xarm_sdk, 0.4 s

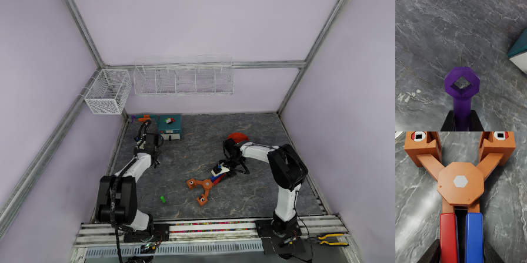R 244 -48 29, -35 60 -72, 87 50 0, 40. L 376 324 87, 54 27 -80, 65 -74 19, 15. Camera -106 77 873, 63 -2 -78, -3 -100 0
right.set_servo_cartesian([243.6, -47.5, 28.7, -179.6, -43.6, 119.5])
right.set_gripper_position(358)
left.set_servo_cartesian([376.3, 324.3, 87.4, 166.7, -34.9, 48.8])
left.set_gripper_position(134)

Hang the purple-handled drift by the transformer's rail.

right.set_servo_cartesian([243.8, -49.2, 25.8, -179.5, -43.0, 119.4])
right.set_gripper_position(0)
left.set_servo_cartesian([415.5, 369.4, 134.2, 163.3, -53.4, 34.4])
left.set_gripper_position(0)
